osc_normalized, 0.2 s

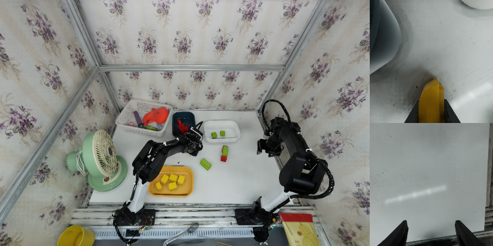R 289 -396 126, -1 0 -100, -27 -96 1, 57. L 373 0 24, 36 -19 -91, -51 -86 -2, 23. Camera -123 64 889, 64 -1 -77, -1 -100 1

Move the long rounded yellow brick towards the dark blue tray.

[0.000, 0.000, 0.000, 0.000, 0.000, 0.000, -0.28, 0.005, 0.038, -0.011, -0.010, -0.014, -0.091, 1.00]
